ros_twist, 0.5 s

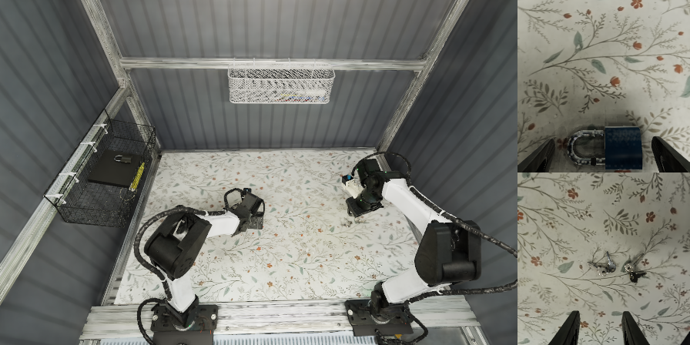R 309 -290 119, 19 -1 -98, 32 -94 7, 39. L 346 113 28, 57 -7 -82, -12 -99 0, 92. Camera -151 86 890, 65 -2 -76, -3 -100 1

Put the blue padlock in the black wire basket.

right_twist: {linear: {x: 0.000, y: 0.000, z: 0.000}, angular: {x: 0.00, y: 0.00, z: 0.00}}
right_gripper: {position: 0.039}
left_twist: {linear: {x: 0.000, y: 0.001, z: -0.002}, angular: {x: 0.01, y: -0.01, z: 0.00}}
left_gripper: {position: 0.092}
